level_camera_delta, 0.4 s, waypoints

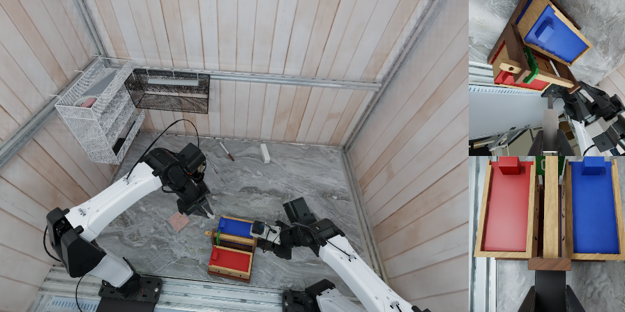R 112 746 245, -59 80 10, 19 2 98, 23. L -69 641 302, 51 82 -24, 79 -34 51, 13. Camera 880, 1 77 64, 100 -2 0

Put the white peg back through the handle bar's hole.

R500500500500500500489 L490546478475478532487
